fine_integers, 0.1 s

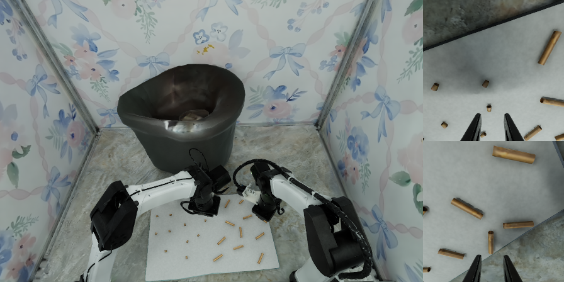R 252 -227 44, 1 0 -100, 80 -60 0, 25. L 262 -19 47, 5 -4 -100, -23 -97 3, 26. Camera -115 -73 876, 66 3 -75, 0 -100 -4
25196,-22726,4443,-28101,-14025,-97,2467,26208,-1853,4705,30878,-3575,893,2591

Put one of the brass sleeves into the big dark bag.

25196,-22726,4443,-28101,-14025,-97,2459,25598,-1428,4270,31146,-3769,27,2495
